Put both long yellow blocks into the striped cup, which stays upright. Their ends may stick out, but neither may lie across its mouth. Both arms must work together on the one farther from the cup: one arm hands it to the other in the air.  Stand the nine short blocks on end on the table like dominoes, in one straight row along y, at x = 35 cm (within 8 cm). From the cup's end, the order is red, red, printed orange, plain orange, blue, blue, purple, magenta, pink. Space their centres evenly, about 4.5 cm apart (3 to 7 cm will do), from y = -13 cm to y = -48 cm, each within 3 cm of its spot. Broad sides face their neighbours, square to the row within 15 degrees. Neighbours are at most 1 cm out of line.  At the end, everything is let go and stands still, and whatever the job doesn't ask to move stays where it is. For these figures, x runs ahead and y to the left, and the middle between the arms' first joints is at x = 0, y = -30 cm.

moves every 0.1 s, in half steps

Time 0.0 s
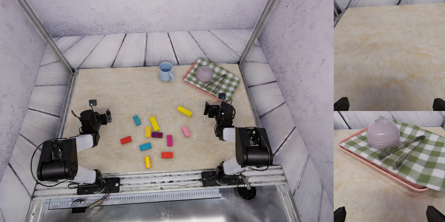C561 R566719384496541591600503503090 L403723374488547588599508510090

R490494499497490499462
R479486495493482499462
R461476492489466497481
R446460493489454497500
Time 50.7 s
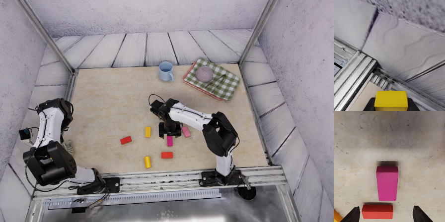C561 R502726334500599483600501506058 L361694309430556455446500584029

R499530507502500499492 L504536503
R499544510 L506558506498500501490
R496554514 L507574512
R493554515 L506582515
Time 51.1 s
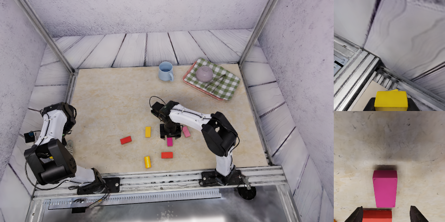C561 R503730333500599483600501506052 L362702307431555453445503584029

R492554514 L504582520503500505490
R493550513 L504574523506500506490
R497544511 L503566521507500505490
R498534508 L501556518507500505490
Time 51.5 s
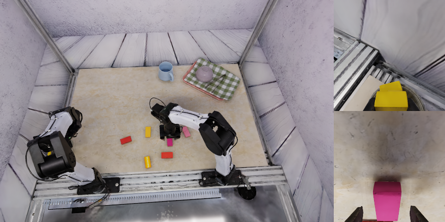C561 R502734334499599484600502506052 L362712308431554452445503583029

R498528508 L500548516507500505490
R499526507 L500538516505500504490
R501526506 L500530513
R501526506 L502520512
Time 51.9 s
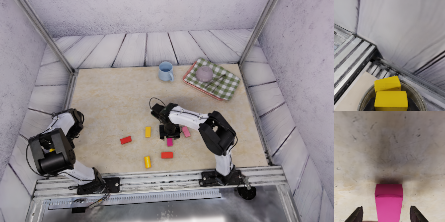C561 R502734334498599485600503506052 L362716309431554453444501583029

R503526505 L502514508
R502520504 L502512508
R502510504 L503512505
R500502504 L503512505
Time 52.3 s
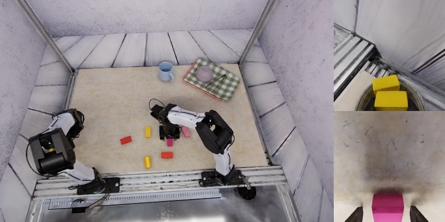C561 R502737335500599484600501506052 L362717310430555454444500583029

L503512505
L502510504
L501504502
hold
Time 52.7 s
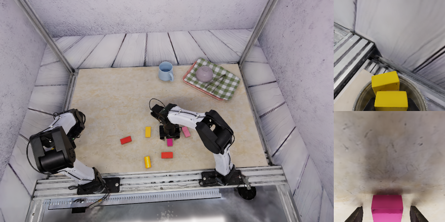C561 R502737335500599484600501506052 L362718310430554453445500583029

hold
hold
R497500499500500500467 L500500500500500500524
R499500498500500500467 L500500500500500500524
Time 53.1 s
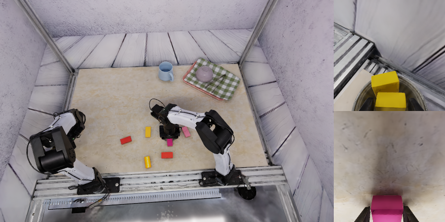C561 R502737335500599484600501506036 L362718310430554454445500583036

R499498498500500500483 L500500500500500500516
R499500498500500500491
R500500500500500500491
R500500500500500500491
L500476500
L500452500
R500476500 L509434504504518491500
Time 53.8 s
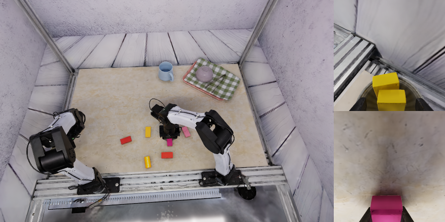C561 R502737335500599484600501507028 L362716310430554454445501584052

R500452500 L519424510511534483500
R502412504513488502490 L547430515514554472500
R504378507525476504490 L573454521510566460500
R514354517542460509490 L600486532503574451500
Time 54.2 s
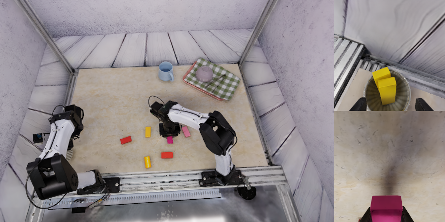C561 R502728336501599490599501512028 L369704314426564479468494595052

R518340524552448512490 L613504541498578446500
R525358537557442517490 L629516544494578447500
R529382545560440517490 L639522542491576446500
R530412554559438520490 L648526542486574446500
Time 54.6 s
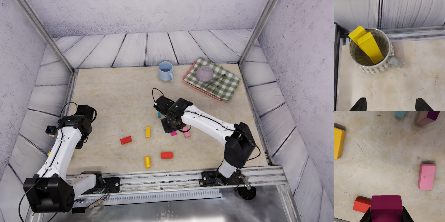C561 R505708340490598515592503539028 L388706322439579505508499600052

R528434560559436525490 L651526543486572446500
R521448571558436532490 L657522549486572446500
R509452575561432540490 L660522554485572447500
R496458575558430548490 L664524558481572449500
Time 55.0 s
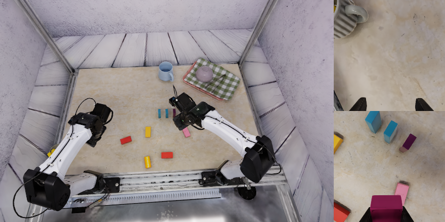C561 R515705348474592531579501562028 L411711328461591514544505589052

R486460574558426555490 L668524561479572450500
R478466572556422561490 L670524564478572451500
R476468568556420565490 L672522563476574452500
R474476565556418570490 L671524562473574455500
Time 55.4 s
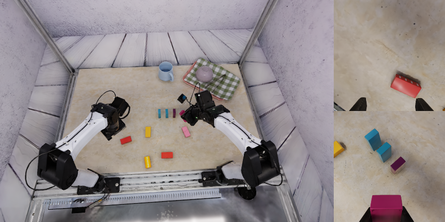C561 R520708357449579534562506578028 L431716335480598509570508571052

R472486561553416571490 L669524558472576456500
R474504553548416574490 L659524552469574460500
R478508544546418575490 L649522546466572464500
R481506536543424574490 L627518533468566470500
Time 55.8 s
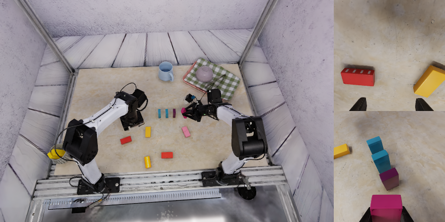C561 R522720368417554518529513595028 L457723346496600494593506536052

R484496534543430574490 L607516521466560475500
R485482522538444566490 L578512505469550481500
R489480504528458555490 L562510500473544483500
R491474484517472543490 L541504491476534486500
